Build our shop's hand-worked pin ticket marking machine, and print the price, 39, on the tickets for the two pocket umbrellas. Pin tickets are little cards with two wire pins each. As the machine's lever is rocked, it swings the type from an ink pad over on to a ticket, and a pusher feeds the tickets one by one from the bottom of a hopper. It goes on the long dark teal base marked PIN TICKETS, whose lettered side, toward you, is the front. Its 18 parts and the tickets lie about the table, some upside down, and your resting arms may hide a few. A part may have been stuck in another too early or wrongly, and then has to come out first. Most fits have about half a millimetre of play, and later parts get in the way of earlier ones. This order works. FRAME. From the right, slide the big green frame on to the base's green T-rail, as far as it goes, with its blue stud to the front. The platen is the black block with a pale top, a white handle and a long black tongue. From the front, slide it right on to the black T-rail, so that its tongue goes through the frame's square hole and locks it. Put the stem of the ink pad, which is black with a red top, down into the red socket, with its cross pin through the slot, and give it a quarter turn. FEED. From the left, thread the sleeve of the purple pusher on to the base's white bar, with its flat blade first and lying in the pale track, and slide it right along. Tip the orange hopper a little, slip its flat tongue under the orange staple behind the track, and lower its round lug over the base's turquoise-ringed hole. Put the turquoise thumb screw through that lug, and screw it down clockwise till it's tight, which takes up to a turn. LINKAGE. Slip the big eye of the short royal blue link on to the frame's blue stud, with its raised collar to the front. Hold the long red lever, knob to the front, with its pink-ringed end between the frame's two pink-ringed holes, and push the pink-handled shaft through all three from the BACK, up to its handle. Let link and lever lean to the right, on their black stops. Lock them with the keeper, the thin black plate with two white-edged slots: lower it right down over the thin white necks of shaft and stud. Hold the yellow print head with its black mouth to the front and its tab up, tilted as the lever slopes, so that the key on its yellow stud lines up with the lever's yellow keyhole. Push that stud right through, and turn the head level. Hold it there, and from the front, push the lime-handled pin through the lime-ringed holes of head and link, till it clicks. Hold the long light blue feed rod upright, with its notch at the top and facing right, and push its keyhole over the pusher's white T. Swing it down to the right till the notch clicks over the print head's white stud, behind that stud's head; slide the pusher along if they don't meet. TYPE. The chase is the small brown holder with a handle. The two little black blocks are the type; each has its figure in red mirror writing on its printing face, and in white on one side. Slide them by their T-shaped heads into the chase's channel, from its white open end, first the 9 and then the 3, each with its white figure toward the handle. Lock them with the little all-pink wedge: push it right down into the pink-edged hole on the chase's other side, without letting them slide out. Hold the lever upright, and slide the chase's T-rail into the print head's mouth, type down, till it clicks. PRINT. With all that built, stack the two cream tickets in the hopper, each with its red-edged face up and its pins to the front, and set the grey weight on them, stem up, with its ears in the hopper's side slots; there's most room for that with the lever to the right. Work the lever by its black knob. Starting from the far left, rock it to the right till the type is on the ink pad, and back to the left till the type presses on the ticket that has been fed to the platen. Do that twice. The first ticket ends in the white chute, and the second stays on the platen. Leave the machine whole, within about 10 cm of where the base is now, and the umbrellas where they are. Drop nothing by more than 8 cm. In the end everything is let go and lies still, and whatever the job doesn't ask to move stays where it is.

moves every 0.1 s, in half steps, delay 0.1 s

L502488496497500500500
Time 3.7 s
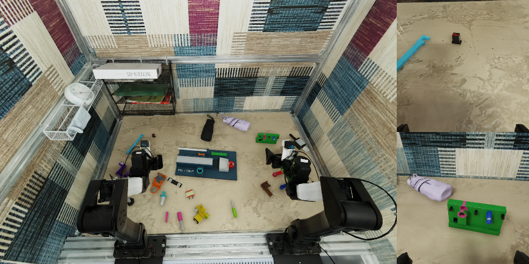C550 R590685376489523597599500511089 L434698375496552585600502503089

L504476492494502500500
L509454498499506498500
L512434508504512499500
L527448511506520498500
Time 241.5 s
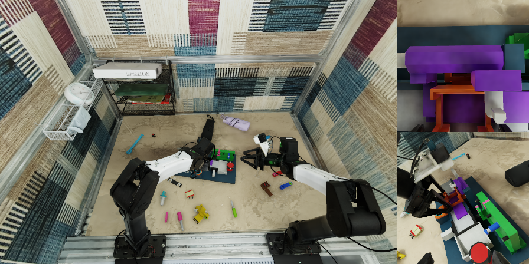C550 R545675361412532533545539580052 L495699364505589545599503483062

R465460511511484470500 L474430475493504504500
R466466503508482467500 L460442474487506506500
R470472489506482466500 L433456467474508509495
R471470485504480465500 L413464466465508514495
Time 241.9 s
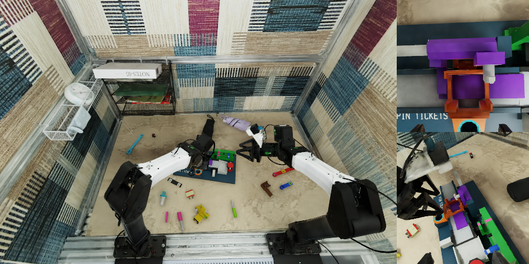C550 R539665364414542529542526587052 L492692361505592539598504480060

R483488483501486473500 L427470470472506510500
R486490478499484474500 L431462464472508508494
R487492472498484473500 L431458456467510504495
R485486476501484476500 L435456463471508503495
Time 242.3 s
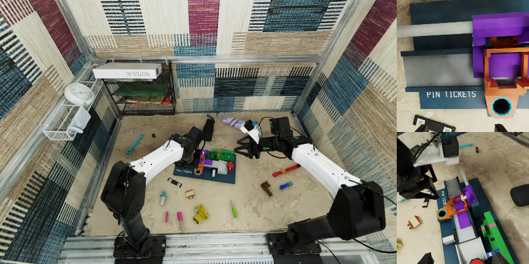C550 R536660361418551524538519591052 L481689358500597524597505478053

R483474470505480475500 L428458459469506500494
R485474463504476471500 L424468444463508497495
R489482468501480476500 L439474447469508497495
R490478464503478476500 L438482442468508493494
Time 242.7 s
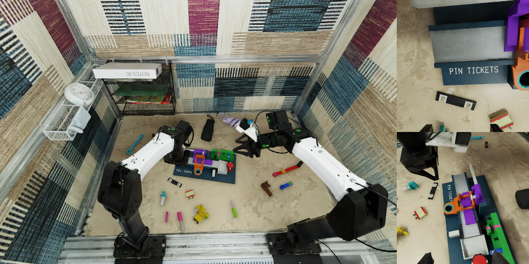C550 R533652357421558520530509595052 L469686355499600508597503478046

R494480458502478475500 L441490437466508487494
R492476457503478476500 L435502429462504483494
R492474462504480481500 L435514426460502481494
R498492470500484484500 L458516428466504484494
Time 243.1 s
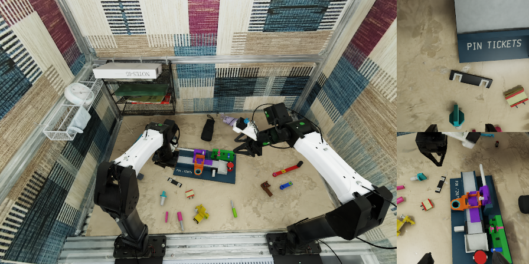C550 R532646352425564515522502598052 L459688349505600492598494479037

R499500477497488487500 L472514432470504483494
R498502486498490491500 L481512440476504484494
R494500490499492493500 L478512443477500485494
R492500494499492493500 L483508452480500488500
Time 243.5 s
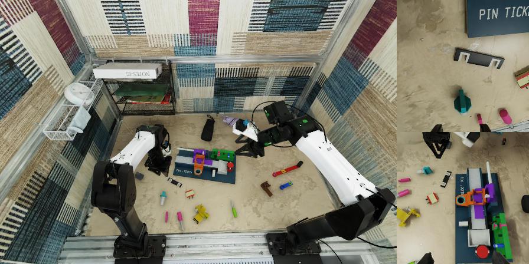C550 R532645349427567513518501598052 L454691343511598481597486480029

R493500498499494496500 L488504455483500489500
R494502500 L491504458484500490500
R496506501 L491504455482498491500
R496506501 L491504458482498491500
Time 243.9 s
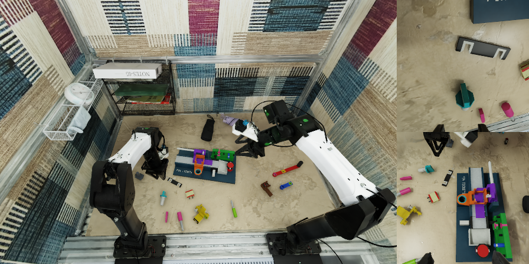C550 R532644348428568512517500599052 L452692340514596477596481481028

R494506502 L493502461485498492500
R494504502 L493502461485498492500
R496502501 L492504460484496493500
L496500464486496493500
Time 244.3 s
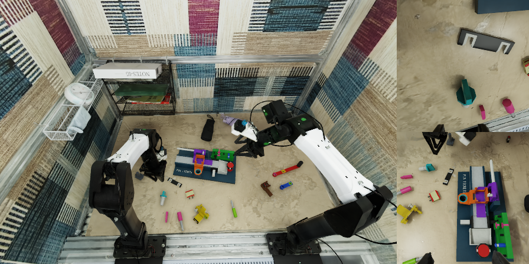C550 R531645349428569510516501599052 L451693339516595474596479482028

L498498467488498495500
L501498470488500495500
L501496470488500495500
L501496470489498496500
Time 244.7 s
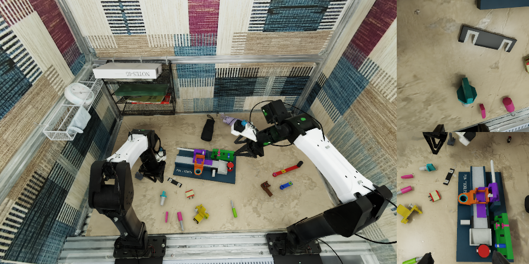C550 R531645349428569510515501599052 L450694338517595474596478482028

L500498472489498496500
L499498474490498498500
L500496484493498498500
L501496492
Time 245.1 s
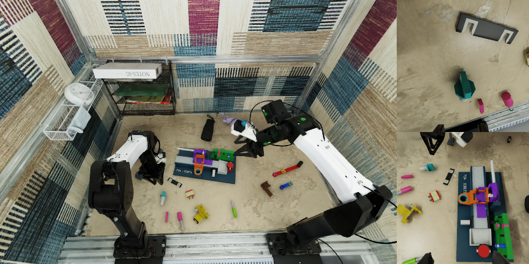C550 R531645349428569510515501599052 L450694335519593469596476484028

L500496497
hold
hold
hold
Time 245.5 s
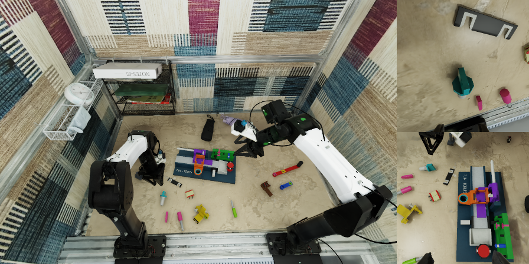C550 R531645349428569510515501599052 L450694334519593468596475485028

hold
L501510504503498510500
L502522506504496520500
L510538499507498530500
L516548497508500538500
L516548497513500537500
L511544507517498533500
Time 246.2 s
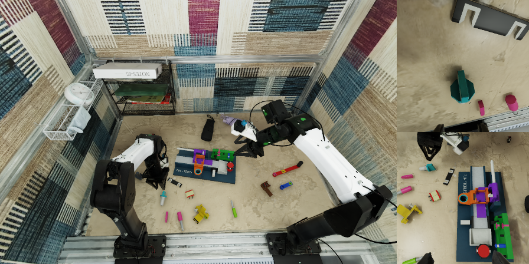C550 R531645349428569510515501599052 L453699331507594466598487483028

L505542512516496525500
L503540516517498520500
L501532517516498516500
L500530516512498511500
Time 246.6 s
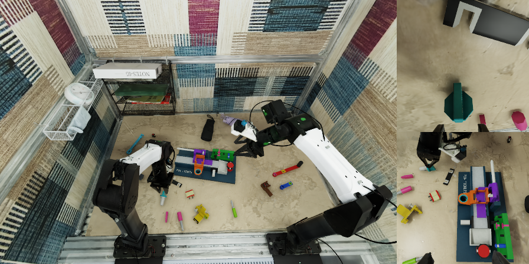C550 R531645349428569510515501599052 L455705329499595469598496483027

L499528514511498509500
L496528511506498508500
L496528508506500508500
L498524510505500506500
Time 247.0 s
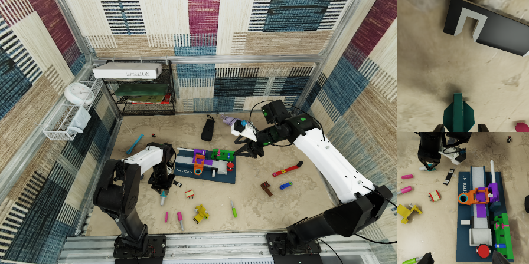C550 R531645349428569510515501599052 L455707329498596471599497484027

L498524507504500507500
L497526505504500507500
L497526503501500507500
L498524504501500507500
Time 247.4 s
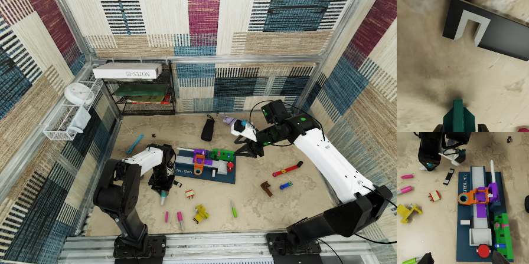C550 R531645349428569510515501599052 L454709329498596472599497484027

L498518507501500507500
L498516507502500509500
L498516507502500509500
L498516507501500507495
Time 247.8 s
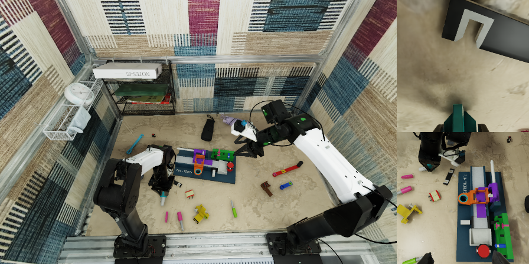C550 R531645349428569510515501599052 L455710329498596472599498484027

L497512505502500506495
L497506505501500504490
L498502504503500503490
L500500503501500502491
